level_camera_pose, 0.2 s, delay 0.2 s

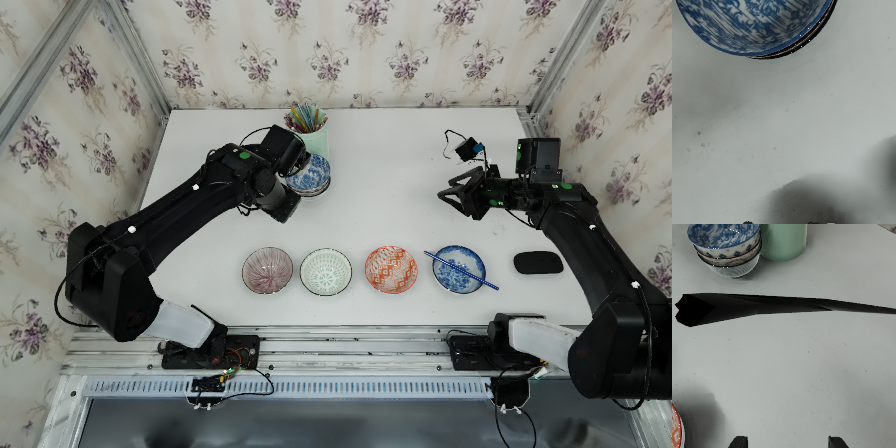R 230 630 471, -62 58 52, 65 1 76, 37. L -131 667 458, 2 92 38, 83 20 -53, 23. Camera 818, -1 85 52, 100 1 0
R558658368438558552565501576037 L467667365502592538583520447023

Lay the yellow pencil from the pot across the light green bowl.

L471660385515588545585512449022
